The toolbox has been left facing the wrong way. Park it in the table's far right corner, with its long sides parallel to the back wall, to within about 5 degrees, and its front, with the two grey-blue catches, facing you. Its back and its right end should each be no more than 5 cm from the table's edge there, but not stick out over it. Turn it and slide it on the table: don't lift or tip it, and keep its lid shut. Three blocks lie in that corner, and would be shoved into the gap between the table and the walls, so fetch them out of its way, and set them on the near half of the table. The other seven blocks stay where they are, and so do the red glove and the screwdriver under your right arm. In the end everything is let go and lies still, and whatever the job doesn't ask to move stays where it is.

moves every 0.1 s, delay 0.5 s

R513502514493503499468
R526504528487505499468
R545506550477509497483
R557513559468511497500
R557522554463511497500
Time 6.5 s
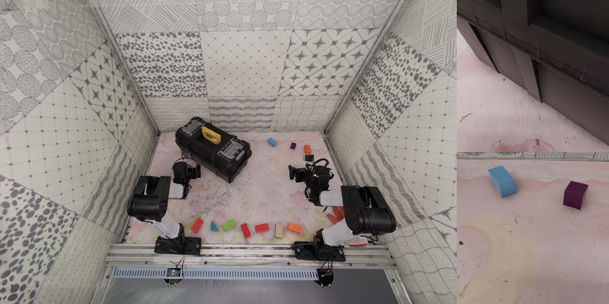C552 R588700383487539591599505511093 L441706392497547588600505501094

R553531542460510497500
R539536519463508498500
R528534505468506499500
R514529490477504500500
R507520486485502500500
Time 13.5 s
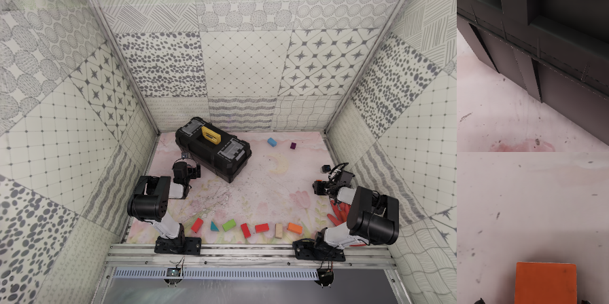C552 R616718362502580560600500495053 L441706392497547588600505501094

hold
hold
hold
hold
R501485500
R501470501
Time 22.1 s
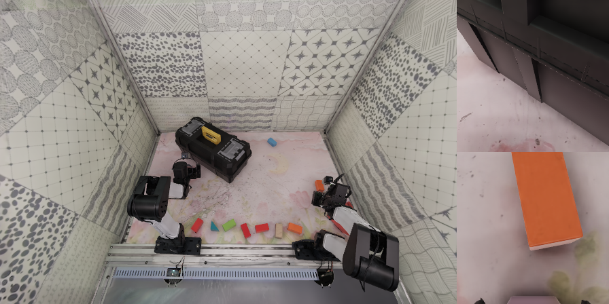C552 R611718346516580558596499474053 L441706392497547588600505501094

hold
R500485499
R500469499
R493454518499495500508
R485447536499490500508
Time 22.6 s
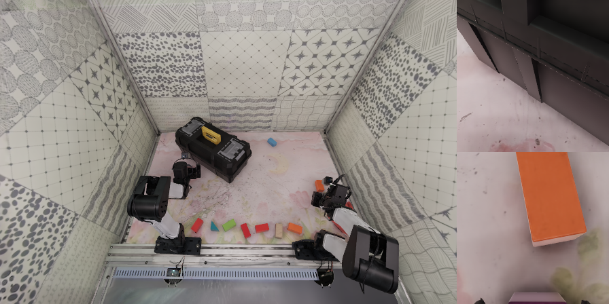C552 R611718346516579559597500474053 L441706392497547588600505501094

R475468552496484501505
R470492559495482501500
R467506566495480501500
R466501576499478500500
R465491587504477499500
R464488592506475499500
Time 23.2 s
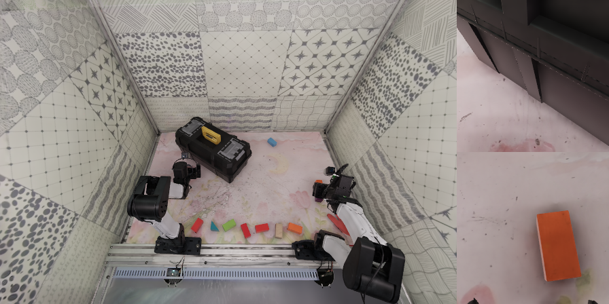C552 R609702354513576563598500481060 L441706392497547588600505501094

R462492590505474500500
R462497586503474500500
R461500581501473500500
R459503576499473500500
R462506565498475500500
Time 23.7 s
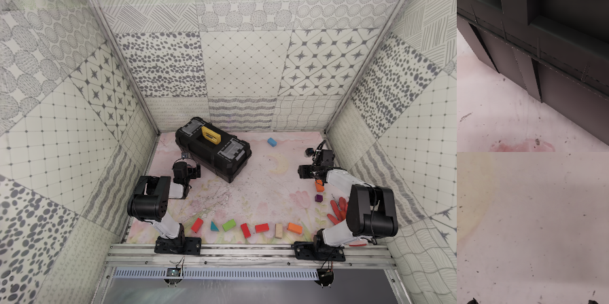C552 R596705382494582557600501509060 L441706392497547588600505501094

R465509553496477500500
R473512532494482500500
R479513518494486500500
R486514502493491500500
R490513496494494500500
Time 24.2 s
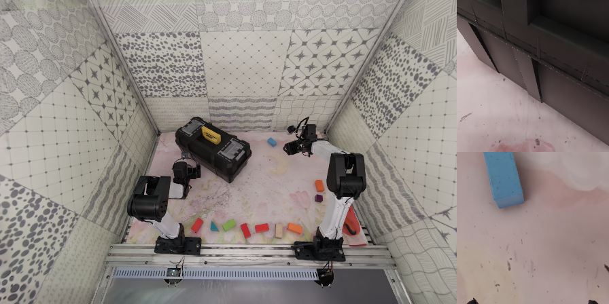C552 R583702420477578558592498539060 L441706392497547588600505501094

R492512494495496501500
R494510496496497501500
R494510498496498501500
R494509498497498501500
R495508499497499501500
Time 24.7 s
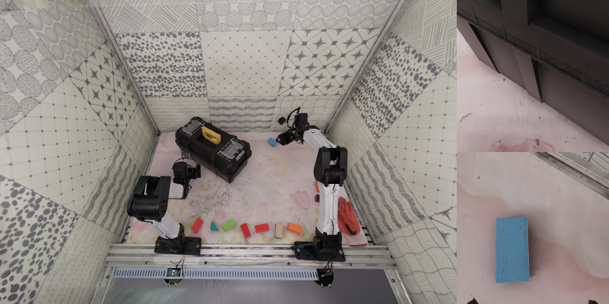C552 R575702435467578553584498555060 L441706392497547588600505501094

R496506499
R498502500
hold
R501498501
R501498501
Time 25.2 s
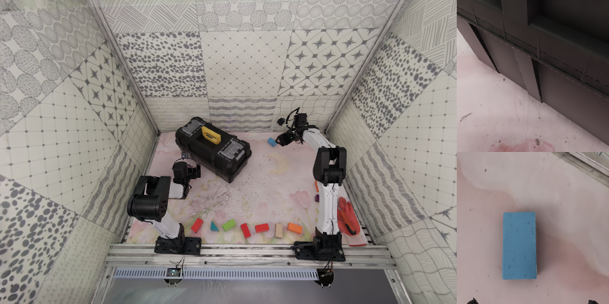C552 R574704434466579550583500556060 L441706392497547588600505501094

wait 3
R495505506
R489510511501499500500
R482519518
R478528520
R480530519
R485528516
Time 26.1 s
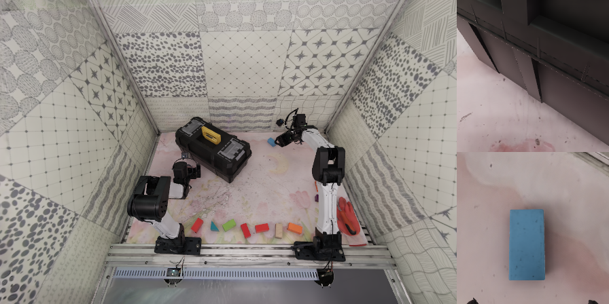C552 R573705434465580549582501557060 L441706392497547588600505501094

R493521512499503499500
R498514510500503498500
R502508506500503498460
R503505503499503498460
R503504501499503498474
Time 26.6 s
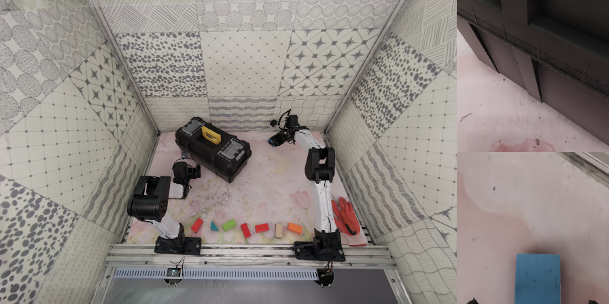C552 R566713441463579548580501560060 L441706392497547588600505501094

R503504501499503499490
R502505500499502499490
R502505500499502499490
R502505500
R501504500
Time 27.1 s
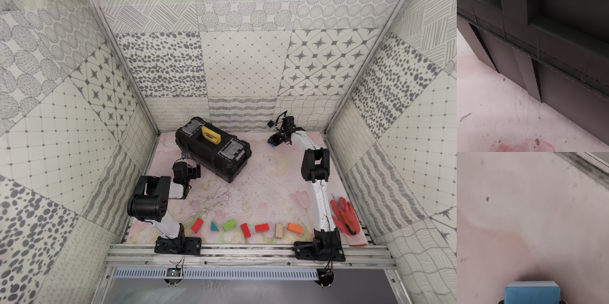C552 R564717444463579549580501560028 L441706392497547588600505501094

R501504500
R501504499
R501504499
R501504499
R501504499
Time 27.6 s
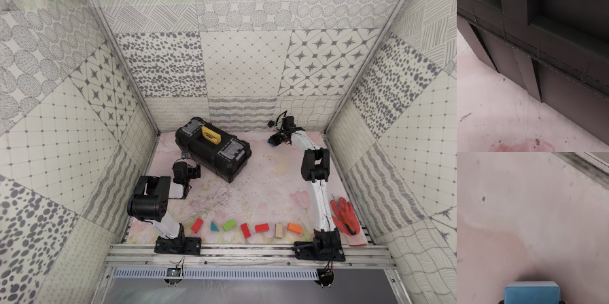C552 R564717444464579549581501559028 L441706392497547588600505501094

R501504499
R501504498
R501503499
R501504498
R501503498
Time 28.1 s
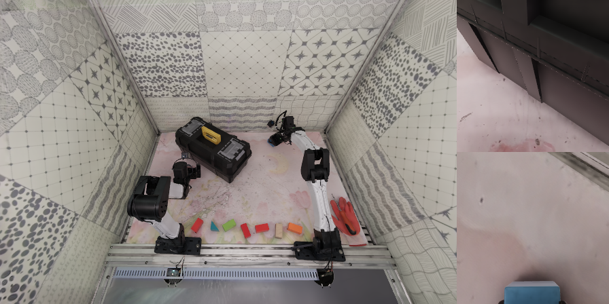C552 R564717444464579549581500558028 L441706392497547588600505501094

R501503498
R501503498
R501503498
R502473495
R504443493
R508420484499501499490
R510402479
R512420462503505500490
R515432452505509501490
R520450442508513501490
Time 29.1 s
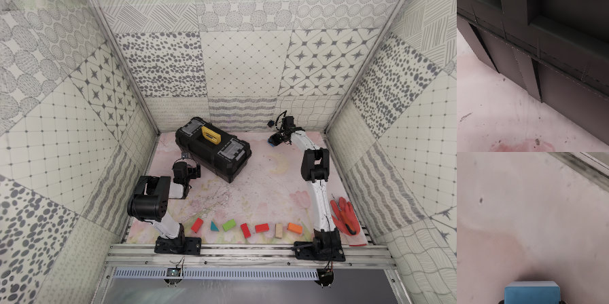C552 R564716443465580548581501558028 L441706392497547588600505501094

R522458448513515501490
R524465448515518501490 L493500506501503499460
R525467448517519501490 L486500513502505498460
R526467447518521501490 L477499523503509497460
R526466446518521501490 L472496532505513497460
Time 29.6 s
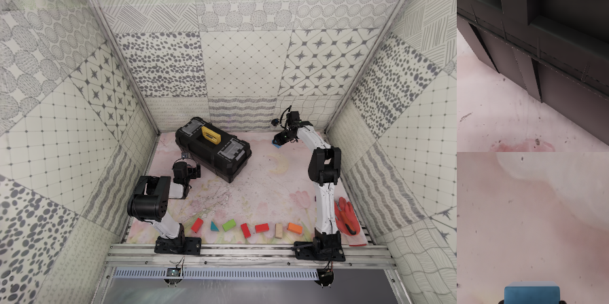C552 R567702426469586540584506554028 L441706392497547588600505501094

R527467447517521501490 L473492536507517496460
R527471446516521501490 L476492536508520496474
R526475447514521501490 L479493534508522496491
R525479446513520501490 L480495533508522496500
R523481449512519501490 L480497531506522495500
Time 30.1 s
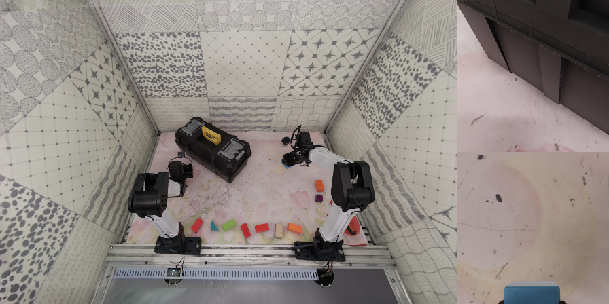C552 R575704391480588544593503537028 L435708395499548588600503499036

R523484448510518501490 L481501529505522495500
R521494451507517501490 L483503529504523494500
R519504453505516500490 L485506529503523494500
R514522470503511500490 L498508529504528492500
R509533485503507500490 L510509528505533490500
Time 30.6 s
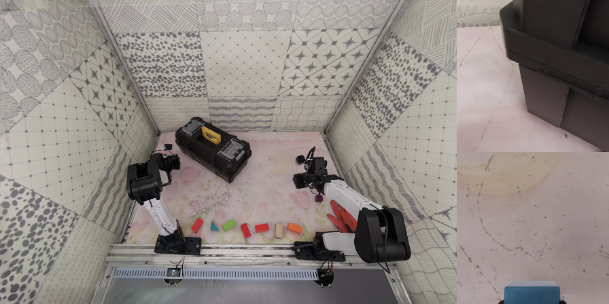C552 R584703362492584554599500515028 L419705410516539591599499484000

R505528500504504501490 L525511523506535488500
R503514512508503501490 L533512517505534488500
R502495522514503501490 L536511512504532488500
R502496516511502501490 L535508511504529489500
R502496509507502501526 L532506507503525491500
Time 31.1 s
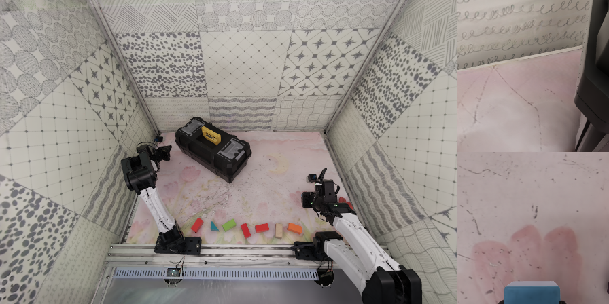C552 R590709341501582557600499499028 L409704427539529587592497460000

R502496506505502500526 L528506503502520492500
R502494505504502500518 L519506497500514494500
R502488509506502500500 L511507495498509495500
R501485511507501501500 L507507494497506496500
R501485511507501501500 L506507495498504497500
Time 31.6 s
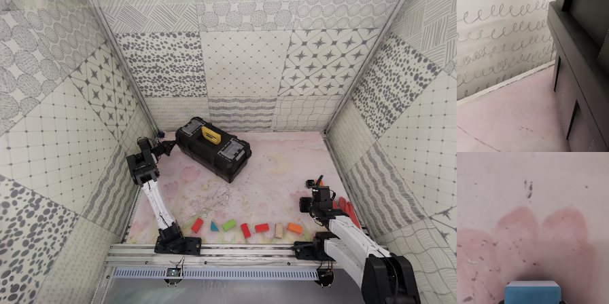C552 R591717341502581558600500497031 L415707437569516571572494431000

R500487511507501501500 L505508496498504497500
R500489509505501501500 L504508496498503497500
R500492507504501501500 L504507497498503498500
R500493506503500500500 L503505498
R500494505 L502501500
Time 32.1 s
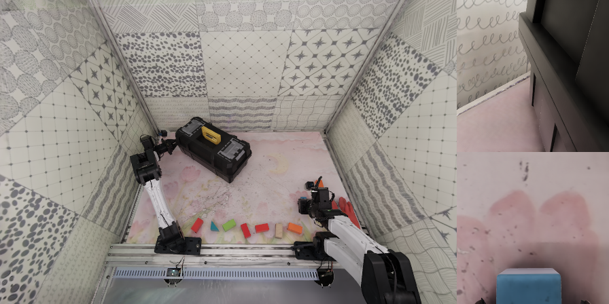C552 R591720340503583556600499496052 L420706438577512563564493423000

R500496504
R500498502
hold
hold
hold
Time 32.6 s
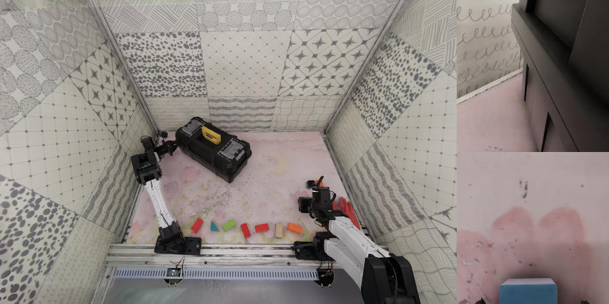C552 R591717341503580559600500495052 L421708437579511560561490422000

hold
hold
hold
R500491500 L504490496
R500481501 L509481493
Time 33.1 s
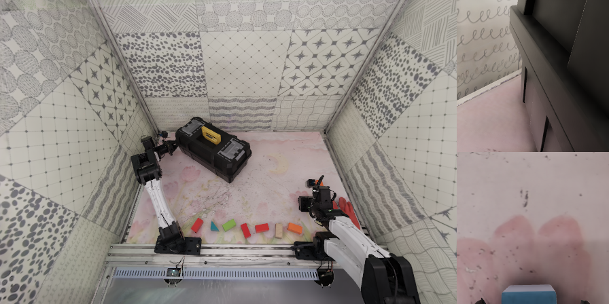C552 R591717342503580561600500495052 L421708437579511560561490421000

R500466501 L515482484500501500500
R500459499 L518478479
R488464496499498500500 L516474477504501502500
R475472494499497501500 L518474474505503502500
R460493492502495501460 L523477470504505501500
R453504495506496501460 L526479468504507500500
R450510499511498501466 L529480467504508500500
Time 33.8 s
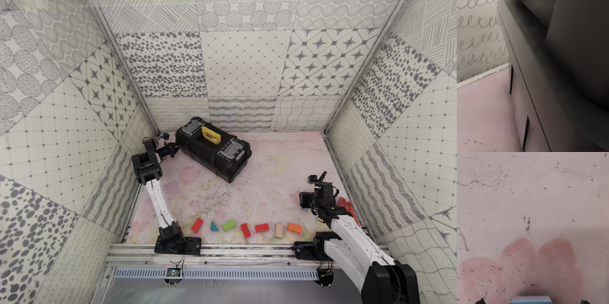C552 R591707345503577564600500495052 L424711434580513559560486422000

R448512505515500502486 L532481467504509500500
R445511511519502503500 L535482467504510499500
R441506515522502505500 L538483466503511499500
R441499517525502507500 L541484467503511498500
R443492518526501510500 L543484466502512498500
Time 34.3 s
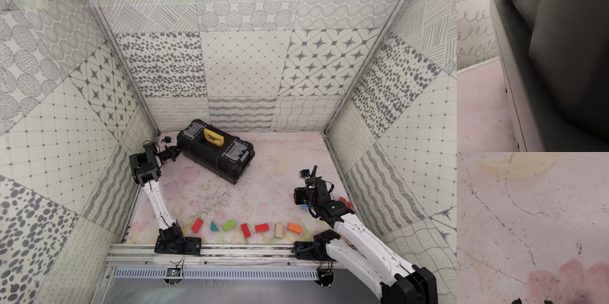C552 R575696346493571570600501509009 L427709426577516562564488424000

R446487518526501511500 L544485466502512498500
R446488517525500511500 L544485466502512498500
R447490519522499510500 L542486467502512498500
R445490523521498510500 L540486469503511498500
R453491530518498510500 L534491474503510498500
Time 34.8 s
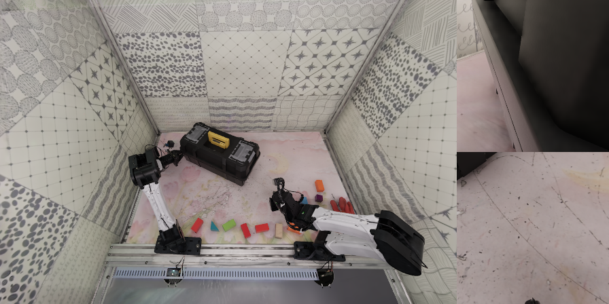C552 R549705347486560579598496521000 L433709417578518560562490422000

R460496533515498508500 L530496477503510498500
R482494535511498506500 L521495487502509497500
R500492536507497504500 L514493495501508497500
R514492534504493502500 L508493504500508497500
R518495532503490501500 L501492513500507497500
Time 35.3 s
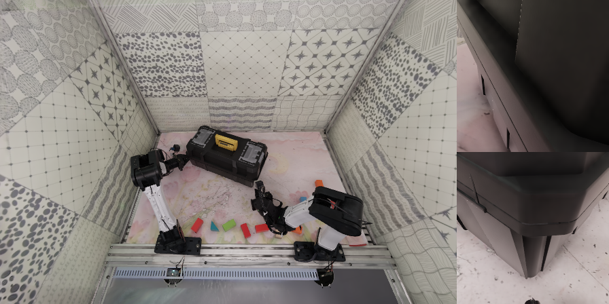C552 R528709354479541589597496525000 L442709408581519556558490419000

R520497532503488501500 L494495519500505497500
R520499531503486500500 L490498521498503497500
R518501529502485499500 L494501520497502497500
R516501529502485499500 L498501519496502496500
R513500530501485499500 L501500518496502496500
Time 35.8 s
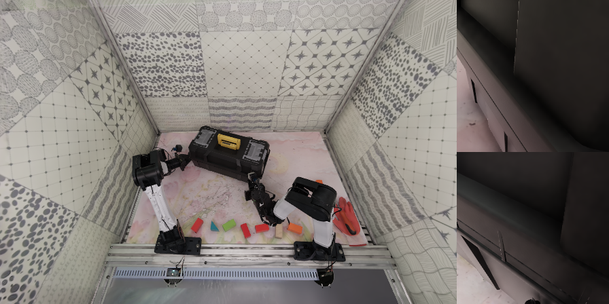C552 R523709368473531591596499529000 L445708409584518552554493416000

R511500533502485500500 L502499520496502496500
R508499534502485500500 L504498521496502496500
R506500534502486499500 L505498521496501496500
R504501534501486499500 L504499521495501496500
R503502533500486499500 L503499522495501496500
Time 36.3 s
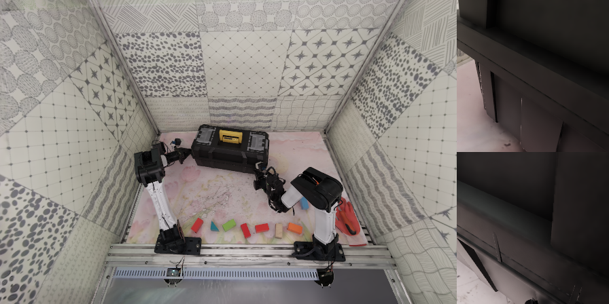C552 R532708382460531586591501542000 L443707420586516549551493414000

R510502523501483500500 L502498524496501497500
R516502512502480501500 L502498523496501496500
R523503491503477503500 L503499522495501496500
R528502478504475504500 L503501522495501496500
R528500480505471506540 L504501522495501496500
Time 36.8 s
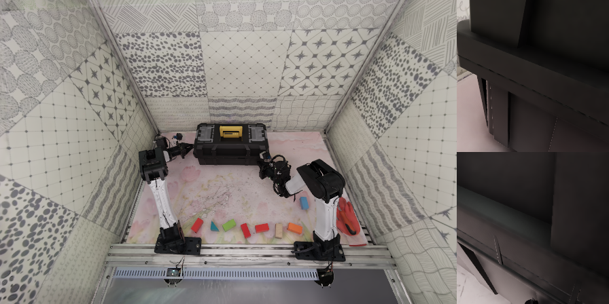C552 R537708397448529580584501555000 L444707430587514547549491413000

R523502482506465507540 L503500522495501496500
R511504491505465507540 L503500520494501497500
R502504497503466507540 L502500519494501497500
R495506494500472506540 L502500514495501497500
R494509492497477505523 L502502510495501497500
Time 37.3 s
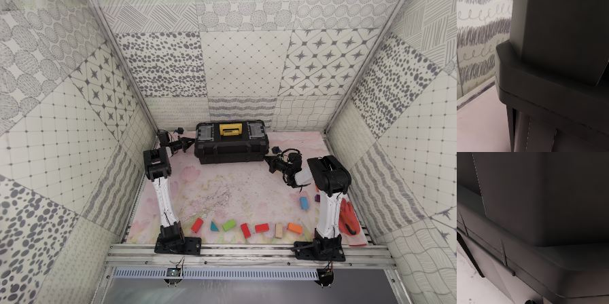C552 R549706403432524569571501570007 L445707440588512546547490412000

R493514486495484504507 L501503504494500497500
R495515486494490502500 L501502501495500498500
R496515486494494502500 L500501499496500498500
R496514488494495501500
R497513490494496501500
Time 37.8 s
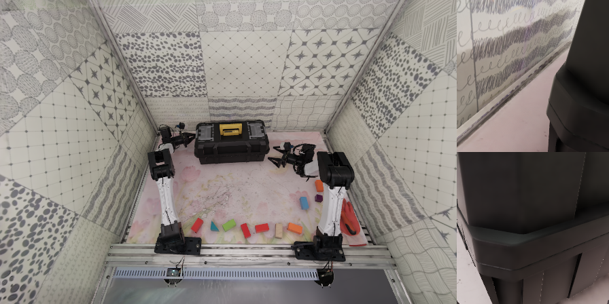C552 R557702408412512546546495589084 L446707449589511545546488412000

R497513490494497501500
R498512492495498501500
R499509494496499501500
R499507495497499500500
R499504497
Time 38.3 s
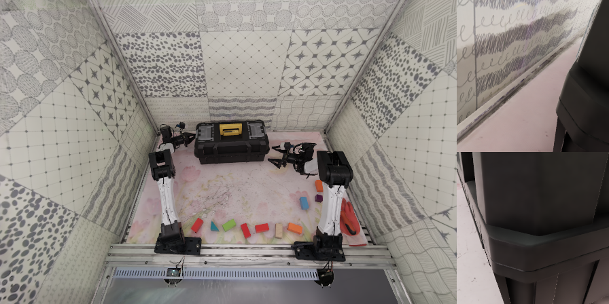C552 R556703406408510538538496592087 L446707450589512544545485412000

R500501498
R500500499
hold
hold
R500498501
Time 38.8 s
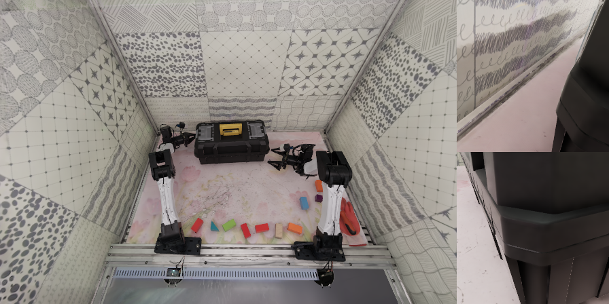C552 R555706405407511536536501593087 L446707450589511544545483412000

R500498501
R500498501
R500498501
R500498501
R500498501
R494498506 L504500508500500499500
R488498511 L508500517499500498500
R479498520501499500500 L521498519
R471500527 L533496516497500497500
R468504528498499500500 L539485508496500498500
R470506526496500500500 L538473505
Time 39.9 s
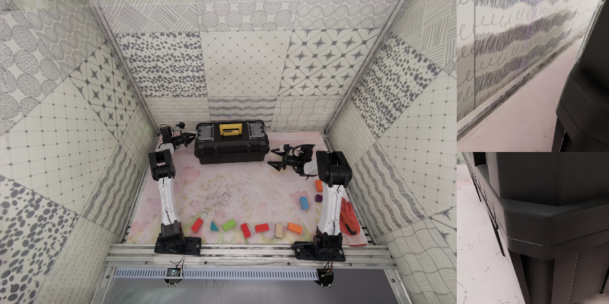C552 R555707404407512535536502593087 L446707450589511544545483412000

R479506522496501500500 L526474504499497500500
R484505518496502500500 L518474501500497500500
R486505511496499500500 L516470495
R488505510497497500500 L515467489503500500500
R490505506497498500500 L514468477503501500500
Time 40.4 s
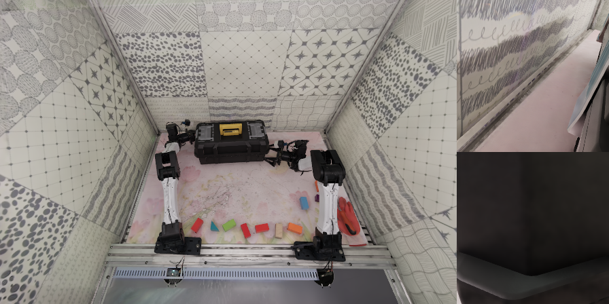C552 R547705411406511532532497595087 L456707455591509541542480411000

R493505501 L514468467504503499500
R495504497498499500488 L516470460505505499500
R497504494499500499488 L517471458506506499500
R498504492499500499483 L519473456507507499500
R498502491500500499489 L521474455508508499500
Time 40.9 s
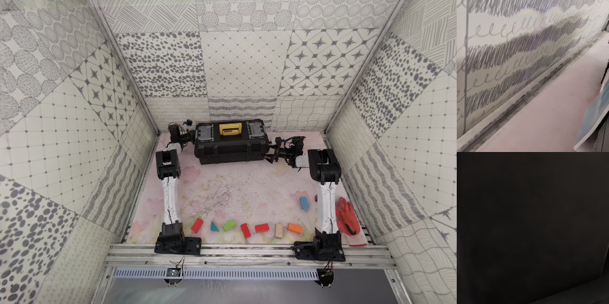C552 R546705416405511530531500595088 L456707455587512549550478416000

R498500491500499500486 L521475453508508499500
R497497491500499500491 L521476452508508500500
R497495491500499500489 L519476450507508500500
R496493491501498500492 L518477449507509500500
R495492491501498500491 L517477448507509501500
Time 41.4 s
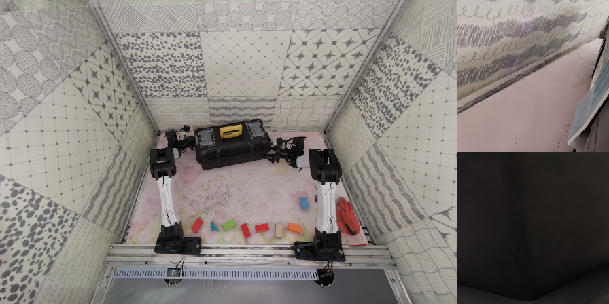C552 R548707415405511530531501595072 L454707443583514554555477420000

R494491491501497500494 L515479448506509502500
R494491491501497500492 L515481446506509502500
R494491491501497500494 L515483445505509503500
R495490491501497500493 L516485443505509502500
R495489492502497500495 L516487442504509502500
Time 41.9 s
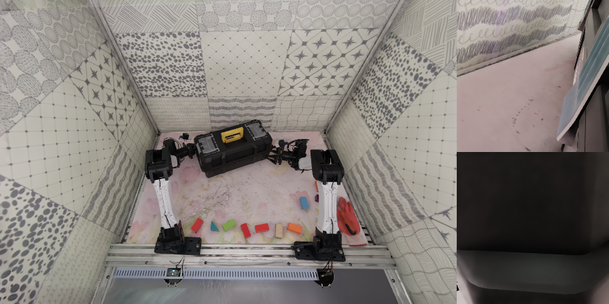C552 R551709413406512532532502595057 L454708427582514556557479421000

R495489492502497500494 L517490441502509502500
R496488492502497501500 L517491441503509502500
R496488493502497501495 L519491440503509502500
R497487493502497501500 L520493439502509502500
R498487495503498501495 L521494438502509503500
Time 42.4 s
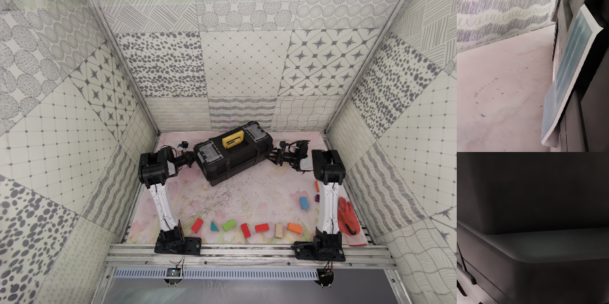C552 R552709411406513532533503594047 L455706410582516555557483420000

R499486496503498501500 L521495438502509503500
R500486499503498501500 L526497438501510503500
R500485503503498501500 L530500439500511503500
R498485510503498501500 L536502440500512503500
R496485517503497501500 L541504441500513502500
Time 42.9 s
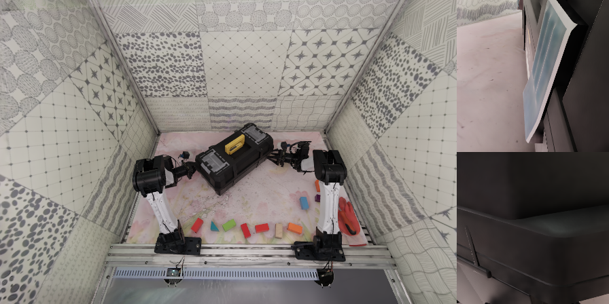C552 R554710410406513533534504594041 L458706391583520552555485418000

R491485524504497500495 L543507444500513501500
R486490526503496500495 L542509447502513500500
R482496524501496500500 L540505453503513500500
R478500522500496501500 L539502458504512500500
R474502520499496501500 L540500463504512500500
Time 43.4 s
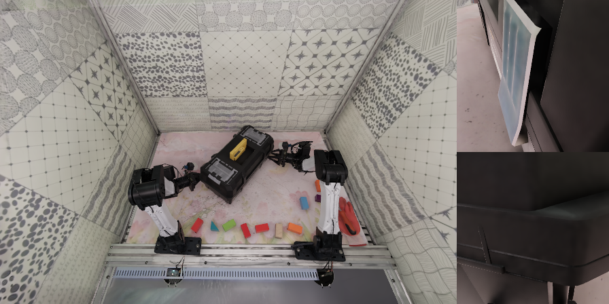C552 R556709411407513533534504594039 L465706372585525546550490414000

R471503520499497500500 L541500466505513501500
R469503519498497500500 L542499470505513500500
R468504519497498500500 L543499474506513499500
R486493510495503499466 L545500479504513499500
R503482501493509498466 L548498485503513498500
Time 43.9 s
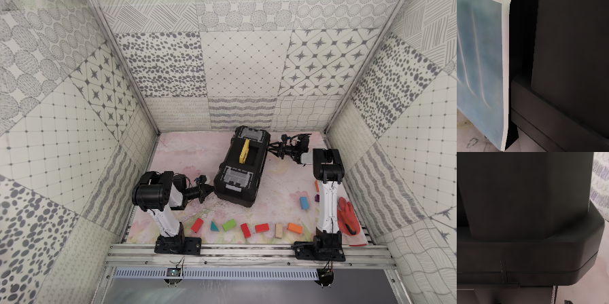C552 R555706422406511533533499594035 L481709355591526532535494406000

R529460495493517496486 L551494494504511497500
R551432495495525495500 L552495498503508498500
R566410499499529493500 L552496502502499498500
R575407502500532492500 L552495505501491498500
R574419497497533492500 L551496510501485498500
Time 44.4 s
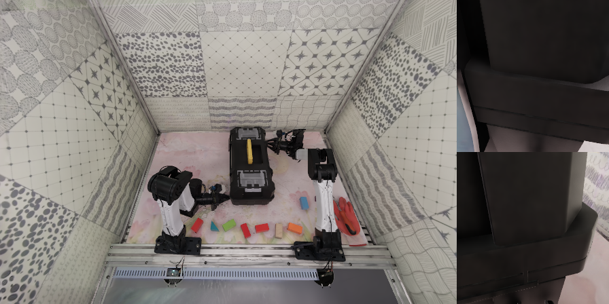C552 R550706428406512532532500595007 L500711343596525512513497401000

R570436491492533493500 L551493516502481498500
R569453479489534494500 L551491523502479497500
R570460470488535494500 L551489527503478496500
R563474462489535496500 L550491529502478496500
R555481459492535498500 L548492531502477497500
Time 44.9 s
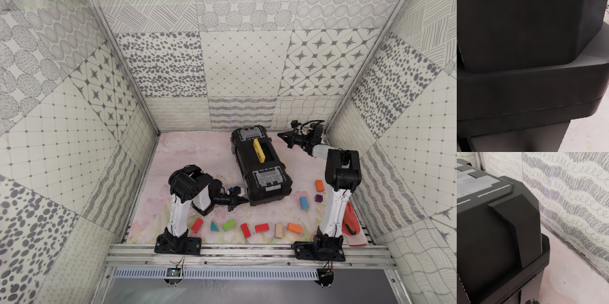C552 R569679425420519557558500582000 L522712339597524500500498400000

R546494456494533500500 L547493533501477498500
R543498456496532501500 L546495534501477498500
R543499455498531501500 L544497536500478499500
R543496454500531500500 L541499538500478500500
R541495453502530499500 L539500540500478500500
